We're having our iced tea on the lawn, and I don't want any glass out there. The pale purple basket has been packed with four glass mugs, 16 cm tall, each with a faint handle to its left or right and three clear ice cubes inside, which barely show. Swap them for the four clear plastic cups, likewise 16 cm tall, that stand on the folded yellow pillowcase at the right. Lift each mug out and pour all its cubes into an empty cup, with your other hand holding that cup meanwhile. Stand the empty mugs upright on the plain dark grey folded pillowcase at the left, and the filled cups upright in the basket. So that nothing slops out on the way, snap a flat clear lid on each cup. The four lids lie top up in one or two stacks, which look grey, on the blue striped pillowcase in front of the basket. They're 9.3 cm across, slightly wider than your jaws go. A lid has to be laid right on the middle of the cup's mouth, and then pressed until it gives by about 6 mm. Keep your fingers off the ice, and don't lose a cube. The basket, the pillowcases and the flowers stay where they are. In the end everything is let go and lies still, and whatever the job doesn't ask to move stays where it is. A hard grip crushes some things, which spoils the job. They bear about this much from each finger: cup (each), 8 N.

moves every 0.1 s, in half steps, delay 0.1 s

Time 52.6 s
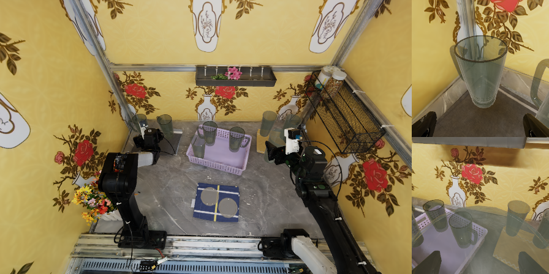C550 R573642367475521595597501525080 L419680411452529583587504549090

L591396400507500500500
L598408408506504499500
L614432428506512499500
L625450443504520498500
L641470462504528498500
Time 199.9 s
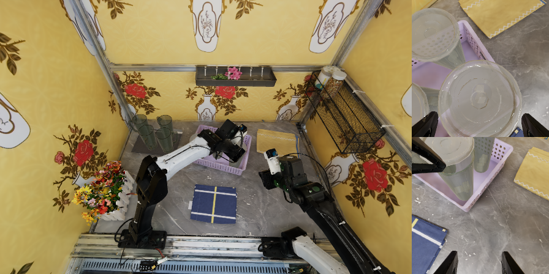C550 R564671345479572567596501529046 L536671377548578541564501423086

L502502501
L500514500
L498524499
L498528499
L498526499
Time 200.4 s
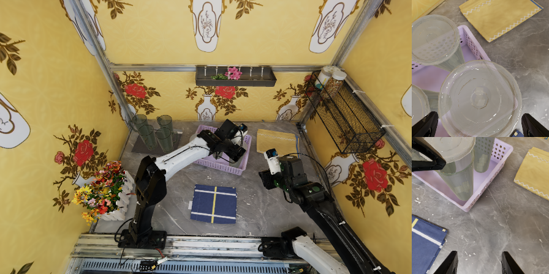C550 R564671345479572567596501529046 L537672377548577541564501423086

L500520500
L500516500
L500510500
L499506502
L500504500
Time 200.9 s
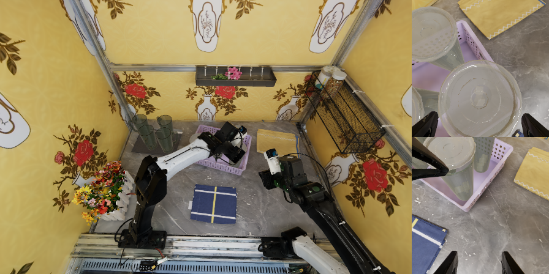C550 R564671345479572567596501529046 L537674377548577541564501423086

L498506499
L498506499
L497506500
hold
hold
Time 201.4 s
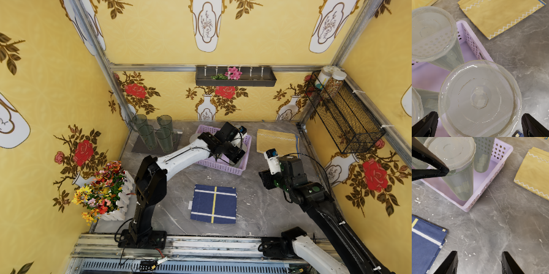C550 R564671345479572567596501529046 L537674377548577541564501423086

hold
L500502500500500500514
L500502500500500500505
hold
hold
hold
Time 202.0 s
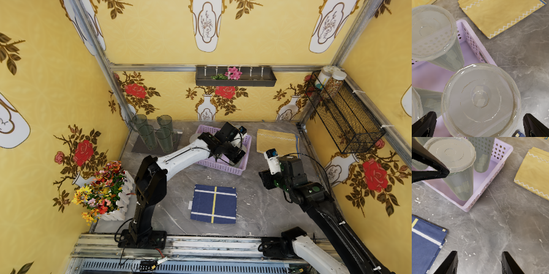C550 R564671345479572567596501529046 L537675377548577541564501423090

hold
L500492500
L500482500
L500470500
L500456500
L509462509500500500460
L516480516499500502460
L521508519497500505475
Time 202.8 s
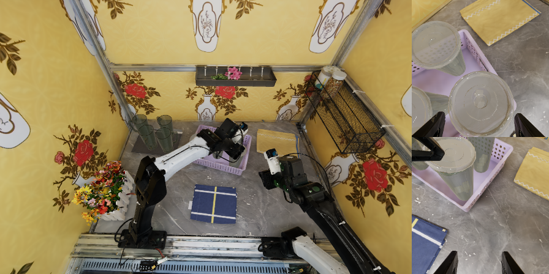C550 R564671345479572567596501529046 L539664378552573544564501423050

L524540522493500510495
L515562513491500513500
L507562507491500513500
L500552503493500510500
L500546503494500508500
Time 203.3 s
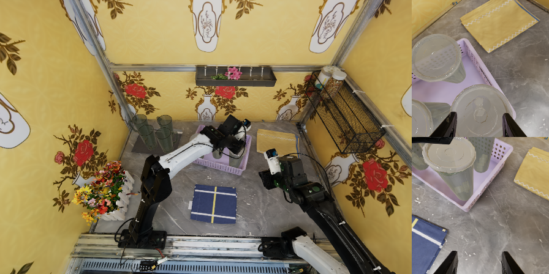C550 R564671345479572567596501529046 L541667380551575543564501423046

L500552503494500508500
L502554504495500507500
L497570498492500511500
L490580493489500516500
L477602484480500525500
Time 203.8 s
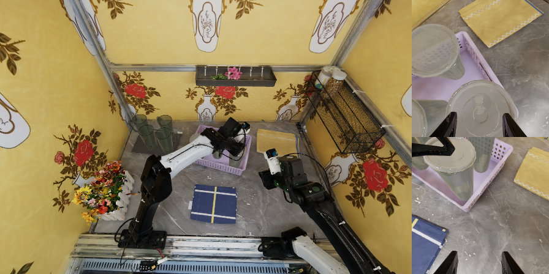C550 R564671345479572567596501529046 L540673379548577541564501423046

L465624473473500532500
L447654458464500545500
L426684441453500557500
L406714422442500569500
L381746402431500581500
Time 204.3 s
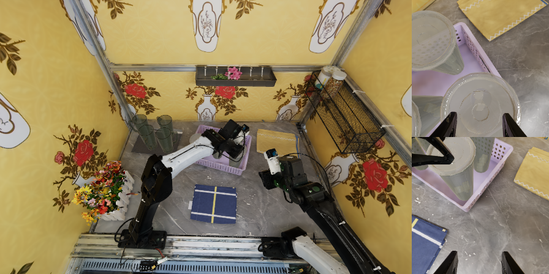C550 R564671345479572567596501529046 L539675379547579540564501423046

L359764384423500593500
L340778369415500601500
L342774370416500600500
L342772370416500600500
L342764370417500598500
L342764370417500598500
L372728396433500582500
L403692422447500565500
L436646448462500547500
L468600475478500528500
L489558492489500516500
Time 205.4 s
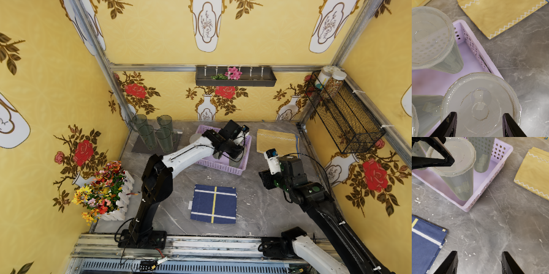C550 R564671345479572567596501529046 L539676379546579539564501423046

L507514507500500503500
L511490512504500498500
L514466515506500495500
L507456507505500496500
L498458499
L481478485
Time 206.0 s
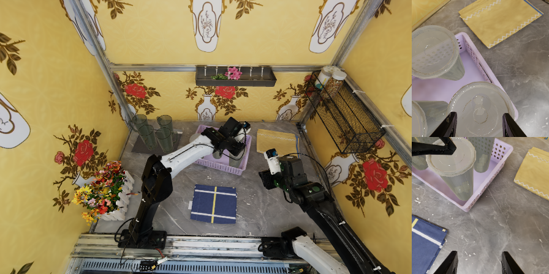C550 R564671345479572567596501529046 L541669380550576542564501423046

L470486477
L472484478
L477486481
L485496490
L490508493
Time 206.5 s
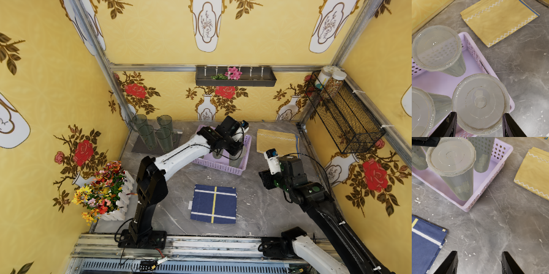C550 R564671345479572567596501529046 L538666377550576542564501423046

L493512495
L493508495
L493508495
L495508497
L497506498
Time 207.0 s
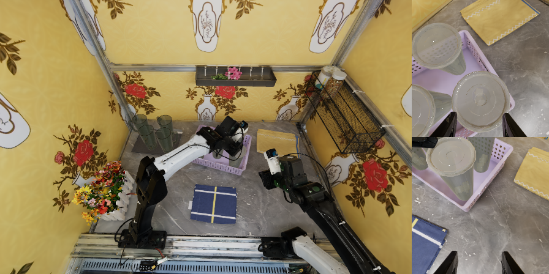C550 R564671345479572567596501529046 L537667377549577542564501423046

L498504499
hold
hold
hold
hold
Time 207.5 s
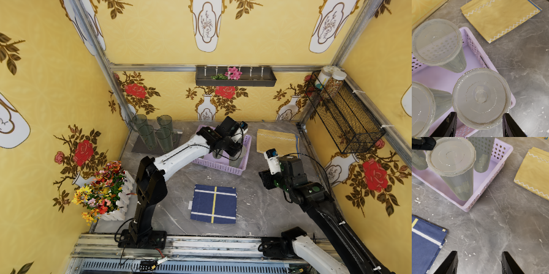C550 R564671345479572567596501529046 L536667377548578541564501423046

R500500500500500500540 L493496493501500498540
R500500500500500500540 L483492486501500498540
R500500500500502500526 L461482465501500498526
R500500500500502500505 L446464452502500497505
L425448436503500495500
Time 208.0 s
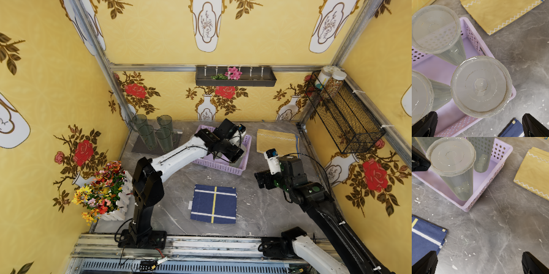C550 R564671345480572567596500528090 L531668371545580539564501423089

L413440425505500493500
L415450426
L422462433
L447478453
L461494468
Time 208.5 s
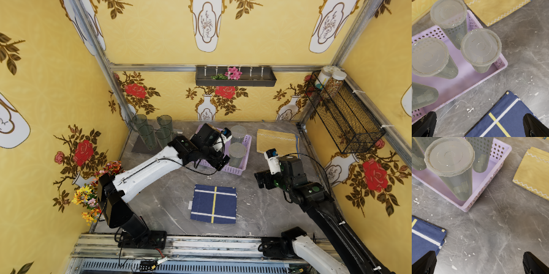C550 R564671345480572567596501528090 L514656357549576542564501423090

L480506483
L490512490
L493510495
L497508498
L497508498
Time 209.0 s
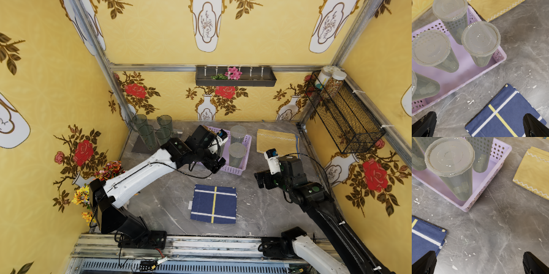C550 R564671345480572567596501528090 L512656356548577542564501423090

L497506498
L498506499
hold
hold
hold
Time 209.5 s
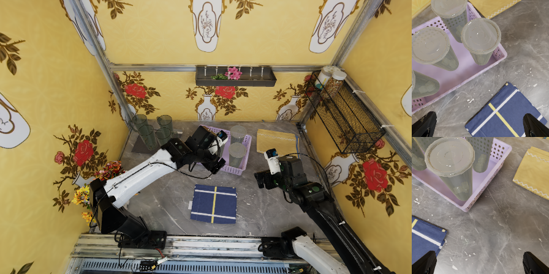C550 R564671345480572567596501528090 L512657355547578541564501423090

hold
hold
hold
hold
hold
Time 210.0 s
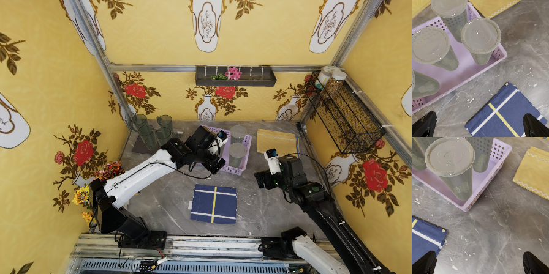C550 R564671345480572567596501528090 L512657355548578541564501423090

hold
hold
hold
hold
hold
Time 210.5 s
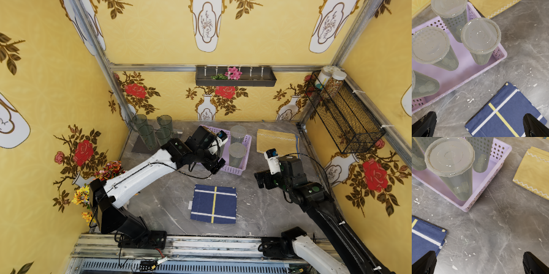C550 R564671345480572567596501528090 L512657355548578541564501423090

hold
hold
hold
hold
hold
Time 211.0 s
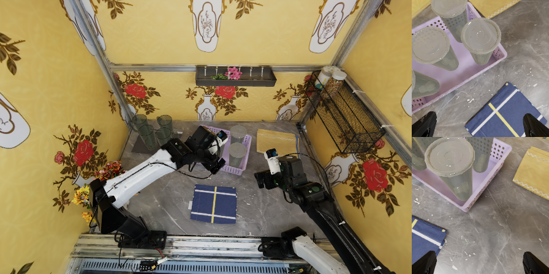C550 R564671345480572567596501528090 L512657355548578541564501423090

done
